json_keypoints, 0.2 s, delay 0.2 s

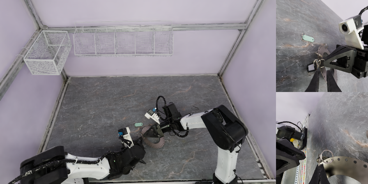R 250 14 70, -26 91 -33, 61 -11 -79, 2. L 213 50 97, 81 -35 -47, 0 -80 60, 12. Camera -119 62 871, 64 -1 -77, -2 -100 0
{"right": {"points": [281.0, -95.4, 108.7, 243.7, 15.0, 78.3, 257.0, 12.6, 61.0]}, "left": {"points": [115.4, 92.1, 153.3, 212.7, 37.2, 106.8, 212.8, 63.1, 87.6]}}

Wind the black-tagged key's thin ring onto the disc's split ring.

{"right": {"points": [280.9, -95.5, 108.7, 244.2, 14.9, 77.5, 256.4, 12.7, 61.7]}, "left": {"points": [112.5, 97.1, 149.0, 210.9, 44.8, 101.6, 210.6, 71.1, 82.8]}}
